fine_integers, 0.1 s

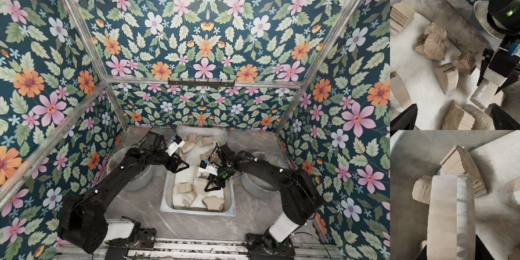R 205 -24 128, -30 66 -69, 87 -11 -48, 37. L 282 103 219, 24 -76 -61, -74 -55 39, 85. Camera -118 34 865, 69 2 -72, 4 -100 1
20515,-2397,12826,-18875,-13903,-2026,3748,28152,10261,21916,21662,-8512,7233,8467

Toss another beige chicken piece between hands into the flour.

19486,-2460,12178,-18576,-14194,-1312,3630,28224,10888,22294,21649,-9474,8011,8604
